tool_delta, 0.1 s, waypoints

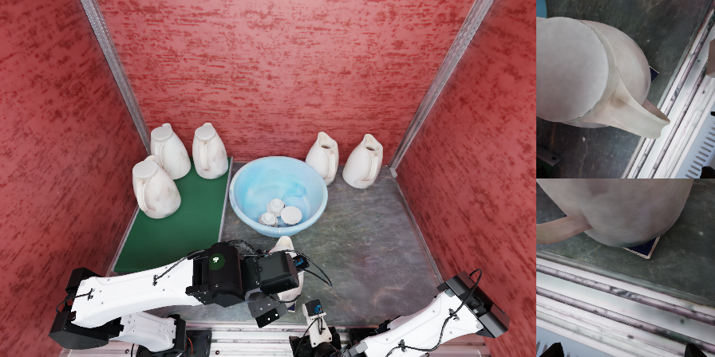R 119 755 128, -28 80 53, 95 14 28, 67. L 21 611 204, 31 90 30, 42 15 -90, 89. Camera 867, 2 74 67, 100 -3 0

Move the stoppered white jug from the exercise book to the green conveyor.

R541553508497490498501 L501510494506516464501
